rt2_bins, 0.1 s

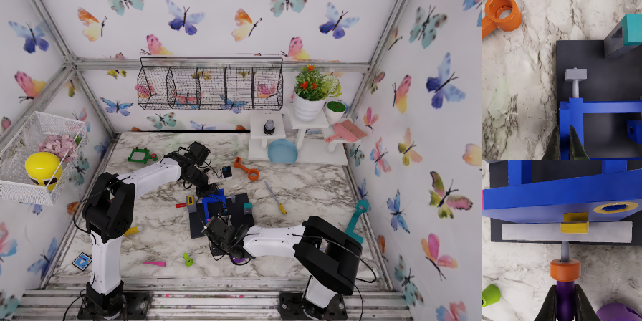R 188 -14 39, 35 29 -89, 20 -95 -23, 16. L 376 16 84, 10 -48 -87, -98 -20 0, 9. Camera -125 -75 881, 63 -1 -77, 0 -100 1

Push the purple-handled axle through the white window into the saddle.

0 128 128 128 128 128 128 255 128 128 128 128 128 128 255
